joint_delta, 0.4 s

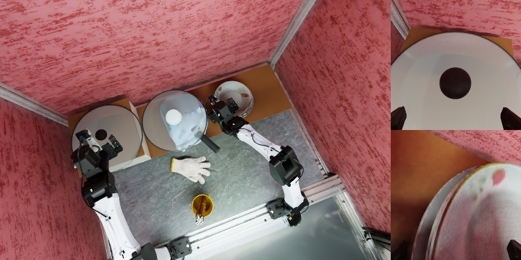R joints 19 131 101 -19 22 -8, 573 -173 86, 70 -17 -70, 17 -90 39, 98. L joints 9 107 108 -39 1 0, 525 384 295, 77 11 -62, 15 -99 0, 99. Camera 250 77 1064, 25 -8 -97, -34 -94 -1

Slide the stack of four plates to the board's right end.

R482521533481519523500
